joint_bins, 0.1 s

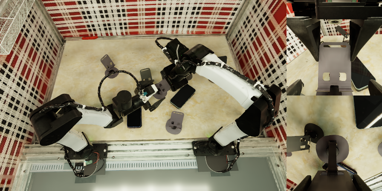R joints 37 89 84 -68 -3 95, 261 -91 185, 19 23 -95, -81 -50 -29, 58. L joints -55 87 24 59 2 18, 233 -38 170, 54 -84 -8, -82 -50 -29, 93. Camera -143 24 829, 47 0 -88, -2 -100 -2

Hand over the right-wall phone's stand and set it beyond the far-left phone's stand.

128 128 128 128 128 128 48 128 136 136 127 128 129 255
